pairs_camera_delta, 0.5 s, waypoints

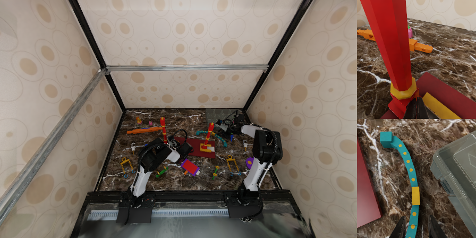R 314 107 1003, -53 20 82, 52 -69 51, 25. L -74 174 968, -51 -43 74, 84 -40 35, 0. Camera 897, 0 -65 -76

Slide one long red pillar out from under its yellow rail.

R: position x=+0 y=+0 z=+0 grip=+1 | L: position x=+6 y=+4 z=-29 rotation rx=-0.4 ry=-2.4 rz=+0.7
